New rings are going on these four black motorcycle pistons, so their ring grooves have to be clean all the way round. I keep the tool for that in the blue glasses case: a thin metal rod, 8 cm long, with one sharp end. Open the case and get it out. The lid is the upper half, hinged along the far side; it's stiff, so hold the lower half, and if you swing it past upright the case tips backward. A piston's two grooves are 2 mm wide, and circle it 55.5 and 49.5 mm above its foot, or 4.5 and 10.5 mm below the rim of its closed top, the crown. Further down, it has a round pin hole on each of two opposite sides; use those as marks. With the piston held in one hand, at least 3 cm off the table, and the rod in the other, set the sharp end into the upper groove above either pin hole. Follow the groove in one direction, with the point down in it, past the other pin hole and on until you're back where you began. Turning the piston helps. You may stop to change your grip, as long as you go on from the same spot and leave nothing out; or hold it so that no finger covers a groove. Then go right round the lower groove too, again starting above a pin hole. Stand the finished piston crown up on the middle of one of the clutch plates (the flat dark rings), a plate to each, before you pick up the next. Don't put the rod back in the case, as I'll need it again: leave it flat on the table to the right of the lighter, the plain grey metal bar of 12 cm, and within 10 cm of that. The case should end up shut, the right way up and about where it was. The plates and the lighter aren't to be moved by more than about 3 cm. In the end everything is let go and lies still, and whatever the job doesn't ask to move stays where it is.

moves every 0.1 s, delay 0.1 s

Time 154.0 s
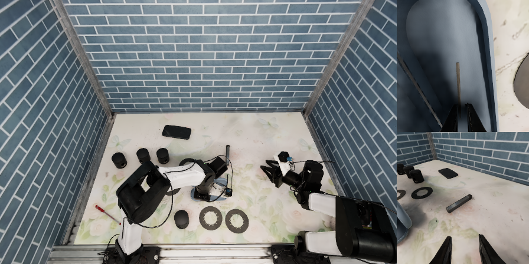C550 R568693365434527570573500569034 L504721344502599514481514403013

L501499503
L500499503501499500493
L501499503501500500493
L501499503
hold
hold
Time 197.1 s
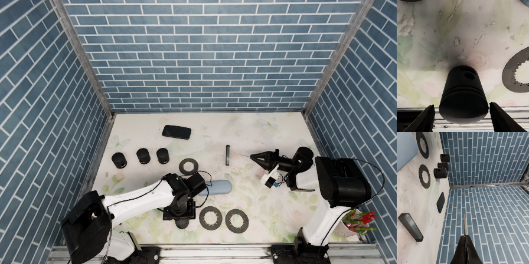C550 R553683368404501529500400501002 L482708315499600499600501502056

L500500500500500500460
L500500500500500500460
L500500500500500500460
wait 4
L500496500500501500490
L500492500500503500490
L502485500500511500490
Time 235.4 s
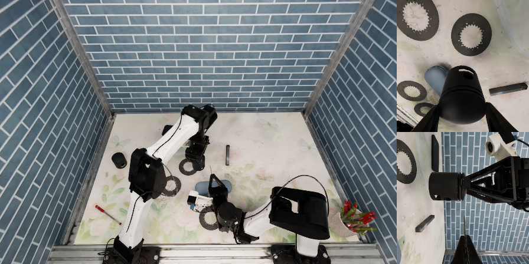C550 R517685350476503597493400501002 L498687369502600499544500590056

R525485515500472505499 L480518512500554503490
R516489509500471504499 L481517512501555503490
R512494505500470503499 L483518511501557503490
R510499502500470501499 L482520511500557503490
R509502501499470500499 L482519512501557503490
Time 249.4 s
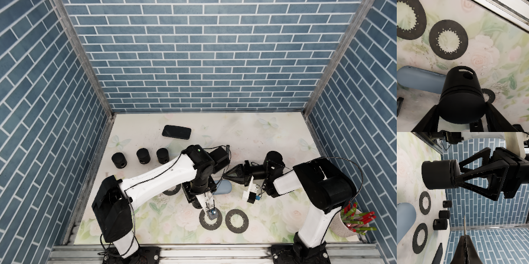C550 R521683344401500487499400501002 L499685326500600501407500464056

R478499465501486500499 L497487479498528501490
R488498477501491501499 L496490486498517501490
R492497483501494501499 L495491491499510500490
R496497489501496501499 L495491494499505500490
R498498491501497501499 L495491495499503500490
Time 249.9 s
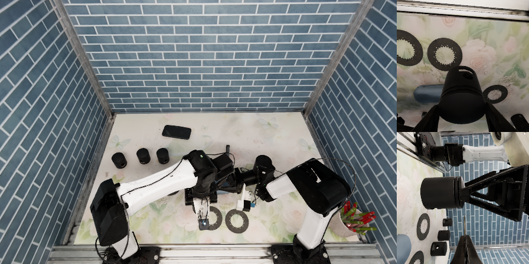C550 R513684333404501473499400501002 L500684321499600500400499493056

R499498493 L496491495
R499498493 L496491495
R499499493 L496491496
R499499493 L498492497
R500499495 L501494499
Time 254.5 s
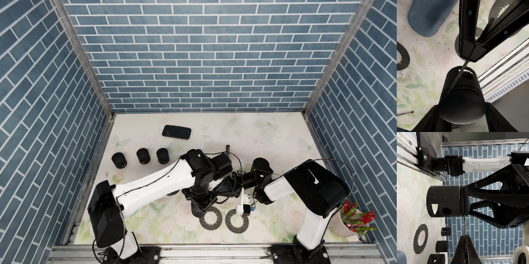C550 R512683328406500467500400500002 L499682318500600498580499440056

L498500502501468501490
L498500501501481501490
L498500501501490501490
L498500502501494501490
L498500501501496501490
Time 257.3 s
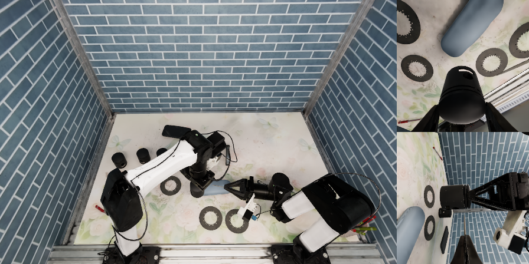C550 R523685335402502520498400503002 L498683338499600500570501429056

R501496520503539501499 L501502530498540500490
R501496521503539501499 L501502527498541500490
R502495521503540501499 L500503525498541500490
R503493522503540502499 L499502523498542499490
R504493522503541502499 L499502523498542499490
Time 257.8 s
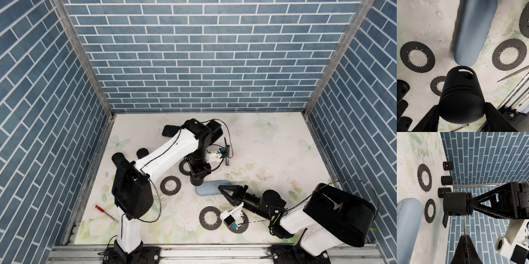C550 R517687335417505556496400502002 L497683351498600501528501404056

R502492523503541503499 L500502522498542499490
R499490522504540503499 L501503521498543499490
R499490520504540504499 L501504518497543500490
R499491517503539504499 L501504517497544500490
R498493514502538503499 L500503515497544500490
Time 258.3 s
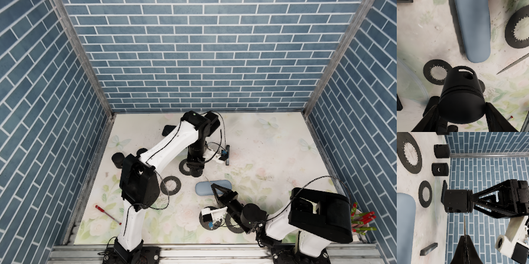C550 R511687339445503584495400501002 L497684361498600502479501402056

R498494512502537503499 L500503513497544499490
R496498514501535501499 L499503511497544499490
R495503515500534499499 L500503511497545499490
R497504517500530497499 L501504509496541499490
R497504516500526497499 L501504507496537499490
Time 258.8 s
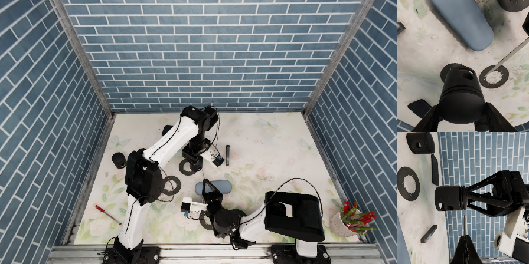C550 R504684344481500598501400500002 L497683366499600502434501425056

R500505515499521496499 L501505503496530500490
R500505515499517496499 L500504500496524499490
R502505514499511496499 L501503499496516499490
R504506514500507497499 L501503499497510499490
R505506510500504497499 L501503499497505499490
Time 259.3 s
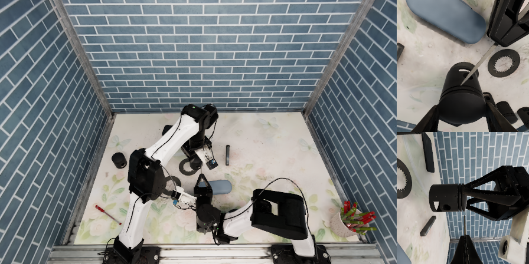C550 R503684349499500600500400500002 L496683368498600502416500445056

R502504505500503497499 L501504499497503499490
R500502502 L501504499497502499490
R500501502 L501504498496501499490
R499501502 L501504499497501498490
R499501502 L502503498497500498490
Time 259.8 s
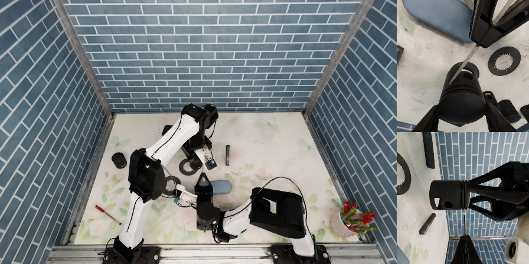C550 R503685350500500600498400500002 L496684368498600501415498447056

R500501501 L502501498
R501501501 L502501497
L502501498
hold
hold
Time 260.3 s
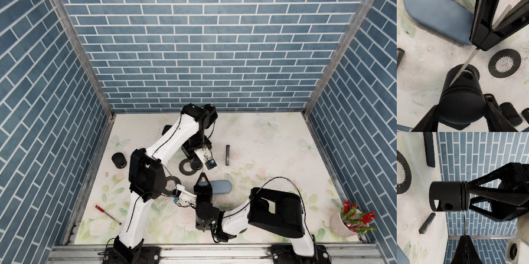C550 R503686350501500600496400500002 L497684368500600499415499447056

hold
hold
hold
hold
R498500502500498501499
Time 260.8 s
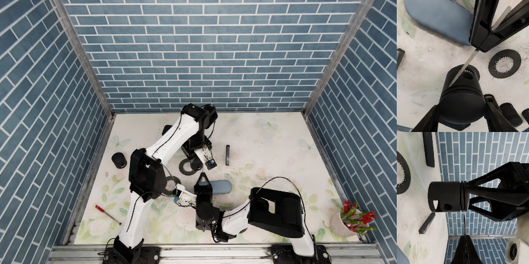C550 R503686350501500600497400500002 L497685368500600499415499447056

R496500504500496501499
R495500505500495501499
R493500505500495501499
R494500503500495501499
R494500501500496501499
R495501500500497501499
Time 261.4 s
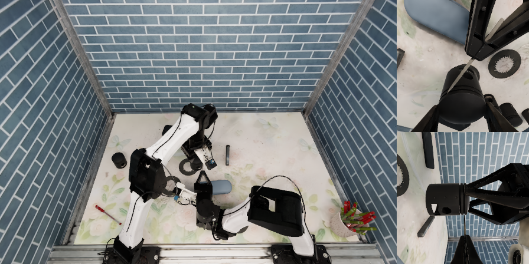C550 R503685352500500600497400500002 L497685368500600499415499447056

R495501499500497501499
R496500499500497501499
R496500499
R497500499
R498500499
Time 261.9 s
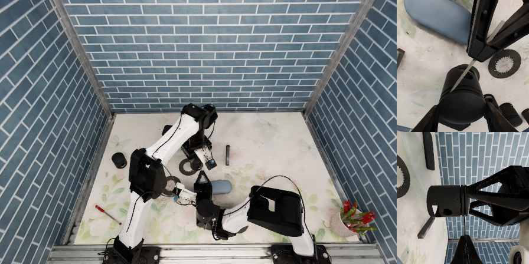C550 R502686352498500600497400500002 L497685368500600499415499447056

R498500499
R498500499
hold
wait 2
R498500500 L500500500500491500490
R498499501500498499499 L500500500500482500490
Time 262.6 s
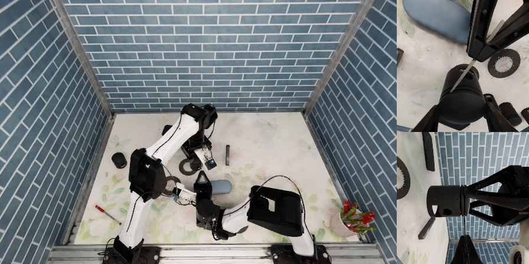C550 R502686352498500600498400500002 L496685367499600499416498446056

R497499501 L501500500500466500490
R497500501 L501500501501453499490
R498500500 L502500501501443499490
R498499500 L503500502501438499490
R498500499 L504500502501436499490
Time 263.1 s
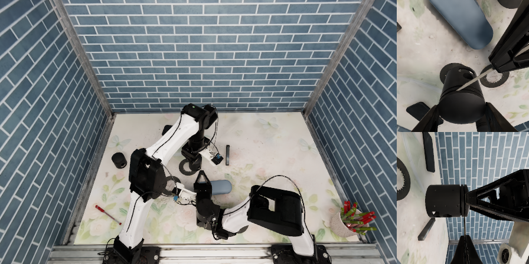C550 R502686353497500600498400500002 L496685367497600498446497416056

R498500499500499500499 L503500502502435498490
L504500503502435498490
L505500504503434498490
L505500504503434498490
L506500504503434498490
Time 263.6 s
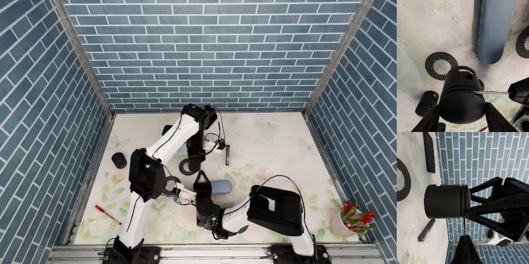C550 R502686353496500600497400500002 L495685366496600497527498404056

R500499498 L505500505503434498490
L506500505503434498490
L506500506503434498490
L506500507504434498490
R500499498 L507500508505433498490
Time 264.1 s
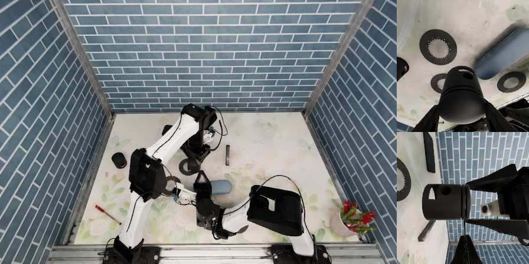C550 R502686353496500600498400500002 L495685365495600494586501449056

R500499498 L507500509505433498490
R500499498 L507500510506433498490
R500499498 L507500510506433498490
R500499498 L507500510506433498490
R499499497 L507499511506433498490
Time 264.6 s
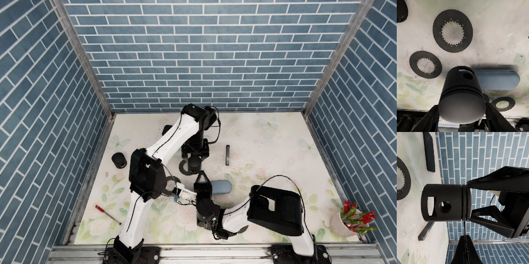C550 R502686353497500600498400500002 L495685365496600493597506524056

R499499498 L506499511506433499490
R498498498500500500499 L506499511506433499490
R498498499 L507499512507433499490
R499498499 L507499512507433499490
R499498500 L507499512507442498490
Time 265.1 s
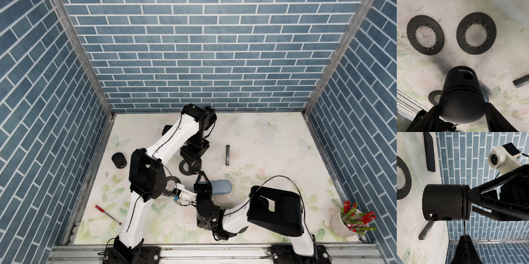C550 R502686352497500600497400500002 L495685365496600493552508585056

L506499512506451498490
L507499512506467497490
R499498501 L507499512506480497490
R499498500 L508499511506489497490
R499498500 L507499511506493497490
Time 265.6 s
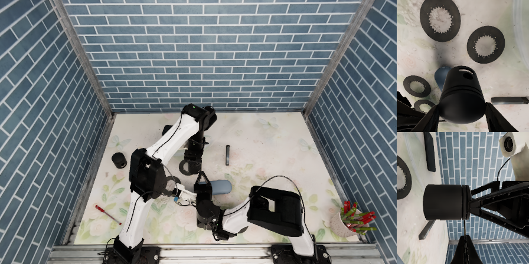C550 R502686352497500600497400500002 L495685365496600493517508598056

R499498500 L507499512506495497490
L507499512506496496490
L507499511506498497490
L506499509505499497490
R499498500 L505499507504500498490
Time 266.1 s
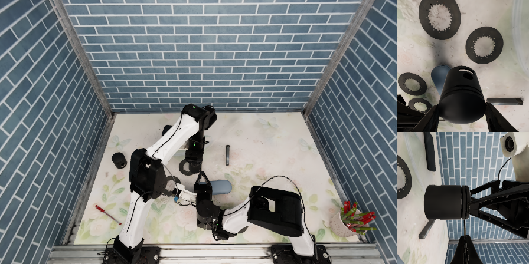C550 R502686352498500600497400500002 L496685367498600497511503599056

R498498500 L502498502
R501499502 L497499494
R506499504 L494499491496501502490
R508499504500504500499 L493499491496501503490
R507499504500504500499 L493499491497501503490
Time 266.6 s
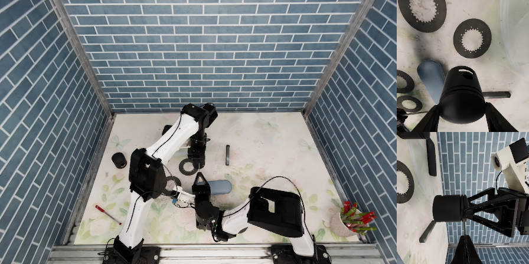C550 R500686351493500600497400500002 L498685370502600501510499599056

R506499503500503500499 L493499492497501503490
R506499503 L493499492497501503490
R505499502 L493499492497501503490
R508499496500506500499 L494499492497501503490
R511499490500509501499 L494499492497501503490
R511499483500508501499 L494499492497508503490
R507499480500505501499 L496499495498515502490
R502500478 L499499499500527500490
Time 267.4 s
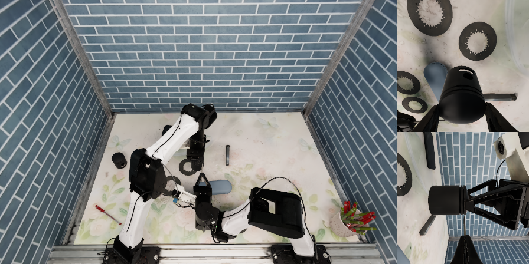C550 R502685348500500600498400500002 L497685367499600497516503599056

R502504480 L500498502501537499490
R503507485500501497499 L501498503502551499490
R503508488499500496499 L502498504502562498490
R502509491499500496499 L502498504502570498490
R502510493499499496499 L502497505502574498490
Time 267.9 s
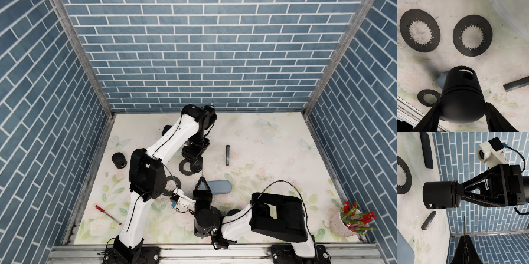C550 R502683344502500600501400500002 L496686366498600495568505573056

R501512494499499495499 L503496506502575497490
R500512495499499495499 L503496506502576497490
R500512495499498495499 L503496506503577497490
R499512495499498495499 L503496506503577497490
R500512496499498495499 L504496507503577497490
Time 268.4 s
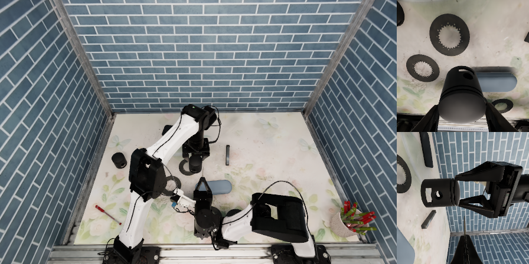C550 R503683343503500600501400500002 L496686366497600495600503500056

R499509498500499496499 L504496507503577496490
R499507499 L504496508503577496490
R499506500 L504496508503578496490
R499506500 L504496508503578496490
R500504500 L505496508503577496490
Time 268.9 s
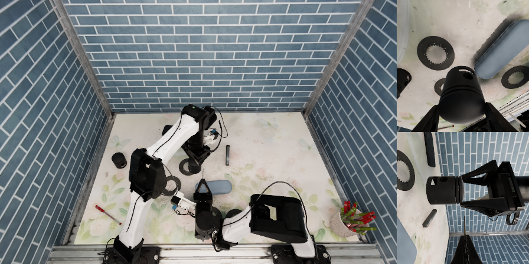C550 R503685343502500600498400500002 L495686365497600495552497415056

L504496508503577496490
L505496508503577496490
R500500504 L505496508503577496490
R500501507 L505496508503577496490
R500501511 L505496508503570496490
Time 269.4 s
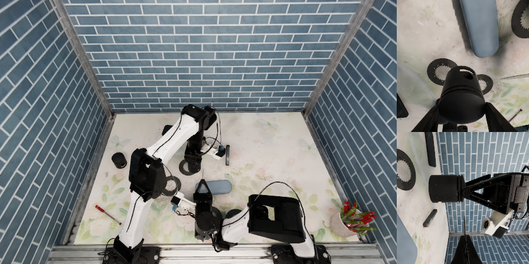C550 R503685343502500600497400500002 L495686366496600495463494407056

R500500513 L505496508503562496490
R500500512 L506496508503544496490
R499500511 L506496507503532496490
R497500511 L506496508504523496490
R498500512 L506496507504520496490
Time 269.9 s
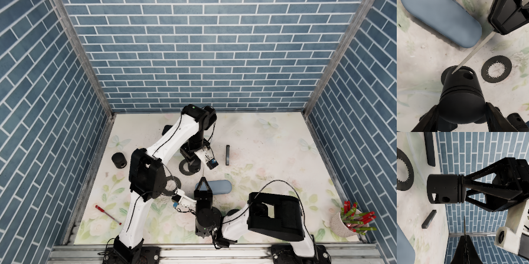C550 R503686345502500600497400500002 L495686366496600495421494439056

R498500513 L506496508504514496490
R497500513 L506496508504508496490
R496500510 L506495508504504496490
R496499508 L506495508504502496490
R495498506 L506495508504501496490
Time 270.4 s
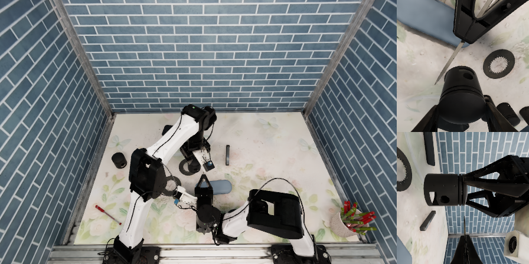C550 R504686348502500600496400500002 L495686366496600495413494450056

R495498505 L506495508504500496490
R496498505 L506496508504500497490
R496498505 L507496507504500497490
R497498504 L507496507504500497490
R498499502 L506497507504499497490
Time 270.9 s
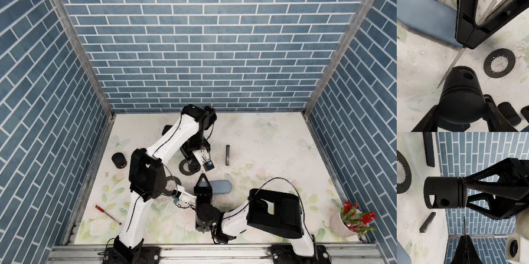C550 R503686349502500600497400500002 L495685366497600496413495451056

L505498506503499497490
L504498505503499498490
L503498504
L502498502
L501498501
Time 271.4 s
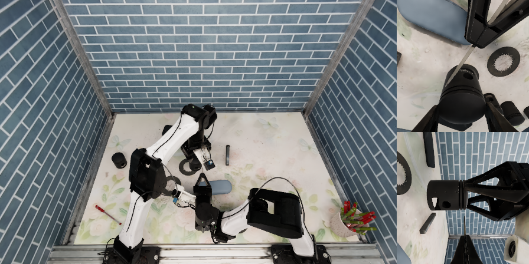C550 R503686350501500600497400500002 L496685368498600498413498451056

hold
hold
hold
hold
hold
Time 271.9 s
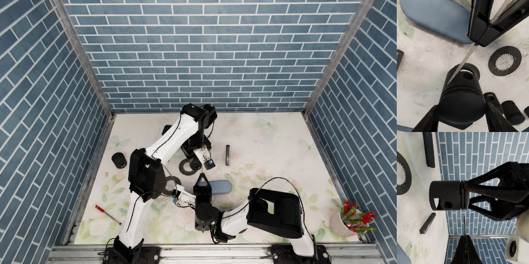C550 R503686350501500600497400500002 L496685368499600499413499451056

R499500503500498500499 L500501500499497500490
R497500505500497500499 L500501500499494500490
R497500506500497500499 L500501500499493500490
R496500505500496500499 L500502499499495500490
R496501505500496500499 L500503499499497500490
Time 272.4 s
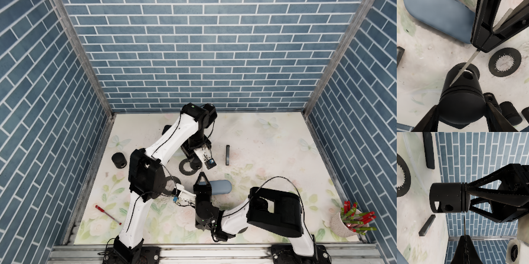C550 R502686351499500600497400500002 L496684368499600500416499446056

R496500503500496500499 L500503499
R498500502 L500503499
R498501501 L499503498
R498501500 L499502498
R498501500 L499503498
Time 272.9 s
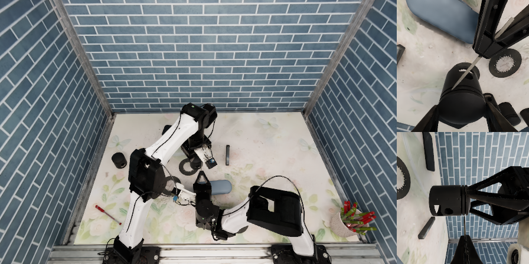C550 R502686352498500600497400500002 L496684368500600500416500445056

R498501500 L499503498
R498501500 L499502498
R498501500 L500501498
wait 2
L500500499499492500490
R499501501 L500500499499485500490
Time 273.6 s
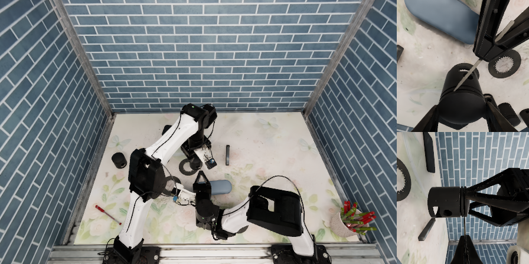C550 R501686352497500600497400500002 L496685368499600499417499444056

R498500500 L500500499499471500490
R498500500 L500500499500460500490
R498500499 L501500500500452500490
R497500498500499500499 L502500501500448500490
R497500498 L502500502501446499490
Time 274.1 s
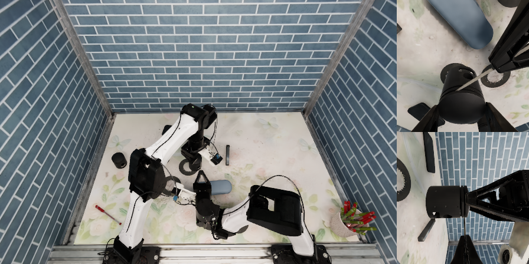C550 R501686353496500600497400500002 L495685367498600498449497414056

R498500498 L503500503502445499490
R499500498 L503500504502445499490
R499500498 L504500505502445499490
R499500498 L504499505503452499490
R499500498 L504499505503459499490
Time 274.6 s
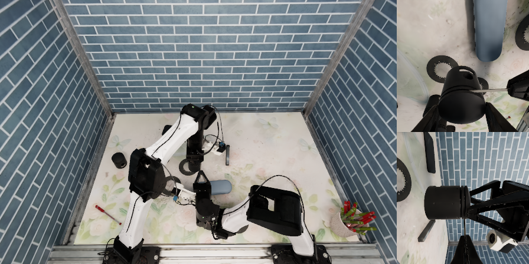C550 R501686353496500600497400500002 L495685366498600497510497401056

R499500498 L504499506503473499490
R498500498 L504499506503484499490
R498500498 L504499506503492499490
L504499506503496499490
L504499507503498499490
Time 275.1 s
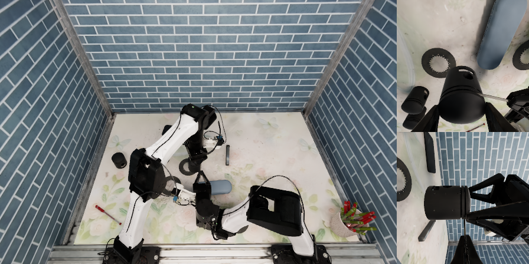C550 R501686352496500600497400500002 L495685366498600496532497405056

L504499507503499499490
L504499507503500499490
L503499506503500499490
L503500505
L503501504
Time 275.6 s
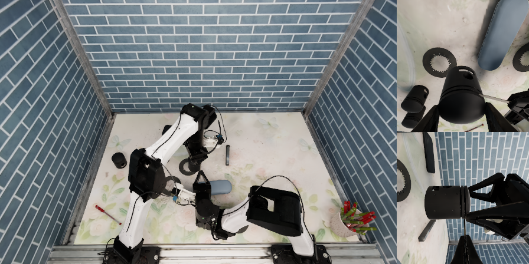C550 R501686352497500600498400500002 L495685367498600497534498406056

L502501503
L502501502
L502501501
hold
hold
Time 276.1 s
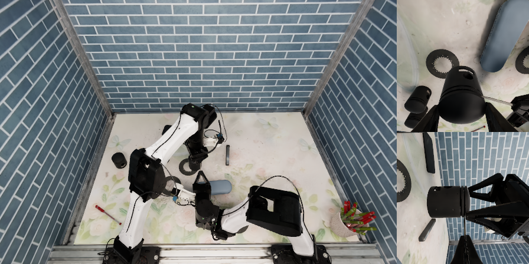C550 R501686352496500600498400500002 L496684368498600500534500406056

L500501497
L500501497
L500501497
L500501497
L500501498
L500501498
R501501500 L501501498499492500490
R501501499 L501501499499484499490
L501501499499468499490
L501501499499455499490
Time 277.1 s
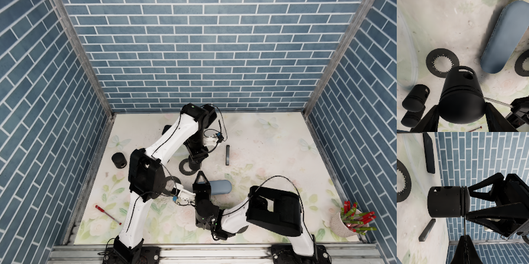C550 R501686352496500600498400500002 L496684368498600499544500410056

L501501499499445499490
L502501500500441499490
R501501498 L502501501500438499490
R501501498 L502501501501437499490
R501501498 L502501502501437499490
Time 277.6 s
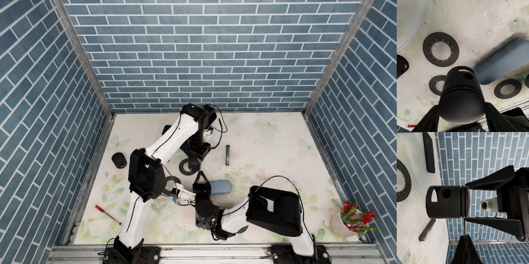C550 R501686352497500600498400500002 L495684367497600498587501451056

R501501498 L503501503501437499490
R501500498 L503501503501437499490
R500500498 L503501503502436499490
R500500498 L503500504502436499490
R500500498 L503500504502436499490
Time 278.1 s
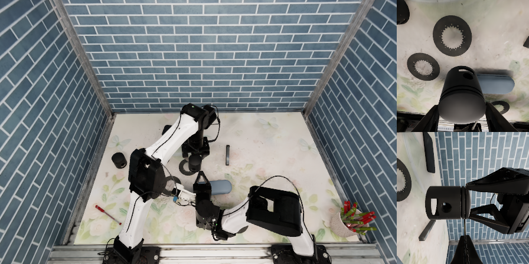C550 R501686352497500600498400500002 L495685367497600496595504530056

L503500504502436499490
L503500504502436500490
L502500504502436500490
L502500505502436500490
L502500504502445499490
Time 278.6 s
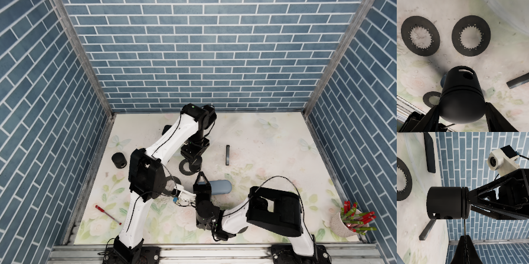C550 R501686351496500600497400500002 L495685367497600496550505587056

L502499504502453499490
L502499504502469499490
L502499504502481499490
L502499504502489499490
L502499504502494499490
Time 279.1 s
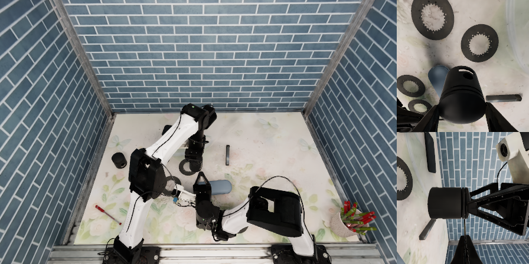C550 R501686351496500600497400500002 L496685367498600497515504599056

L502499503502496499490
L501499503
L501499502
L501499502
hold
